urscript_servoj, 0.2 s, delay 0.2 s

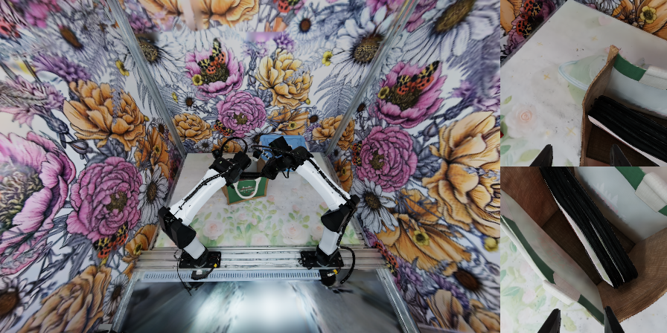R joints 35 106 119 -70 -13 -21, 337 -11 279, 30 49 -82, 87 -50 2, 32. L joints -37 93 100 -78 -45 -63, 333 201 284, 61 42 -67, 55 -84 -2, 43. Camera -138 59 882, 65 -1 -76, -1 -100 0
servoj([0.6094, 1.8574, 2.0776, -1.2273, -0.2312, -0.3748]) # right
rq_move(170) # right
servoj([-0.6465, 1.6166, 1.7418, -1.3687, -0.7787, -1.0909]) # left
rq_move(139) # left

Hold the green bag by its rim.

servoj([0.6291, 1.9056, 2.1391, -1.2716, -0.2557, -0.3962]) # right
rq_move(173) # right
servoj([-0.6470, 1.6177, 1.7376, -1.3637, -0.7740, -1.0882]) # left
rq_move(142) # left
